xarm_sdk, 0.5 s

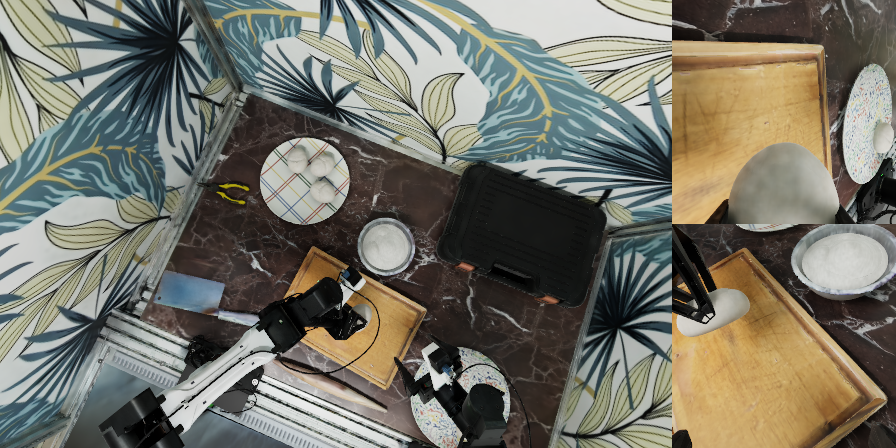R 251 -94 137, 38 70 -60, 81 -57 -15, 90. L 260 55 101, 16 -71 -69, -17 -71 68, 51. Camera 331 141 909, 14 6 -99, 42 -91 0
right.set_servo_cartesian([250.6, -93.6, 136.6, -165.5, -51.9, 43.1])
right.set_gripper_position(843)
left.set_servo_cartesian([259.6, 54.7, 100.8, 135.2, -13.6, -0.6])
left.set_gripper_position(473)

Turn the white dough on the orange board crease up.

right.set_servo_cartesian([232.8, -113.5, 111.7, -171.0, -24.8, 33.0])
right.set_gripper_position(846)
left.set_servo_cartesian([249.2, 66.6, 71.9, 162.5, -20.4, -12.3])
left.set_gripper_position(372)
